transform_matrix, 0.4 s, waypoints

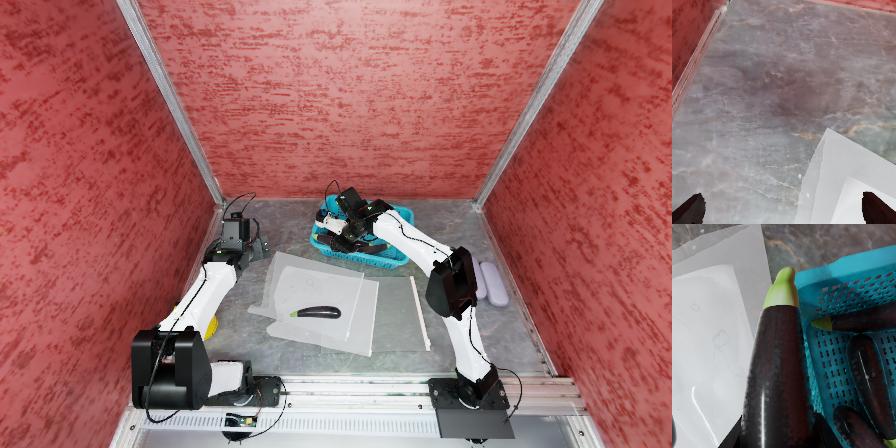R 397 53 153, 21 43 -88, 90 -43 0, 34. L 366 332 173, 66 19 -73, 26 -96 -1, 91. Camera -116 49 880, 64 1 -77, 1 -100 0
right matrix: 0.381 0.901 0.206 0.397 0.795 -0.433 0.426 0.053 0.473 0.001 -0.881 0.153; gripper: 0.034
left matrix: 0.702 0.263 0.662 0.366 0.185 -0.965 0.187 0.332 0.688 -0.009 -0.726 0.173; gripper: 0.091

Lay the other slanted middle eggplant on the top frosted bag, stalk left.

right matrix: 0.198 0.951 0.237 0.359 0.787 -0.298 0.540 0.089 0.584 0.079 -0.808 0.196; gripper: 0.000
left matrix: 0.701 0.263 0.662 0.366 0.185 -0.965 0.188 0.332 0.688 -0.009 -0.725 0.172
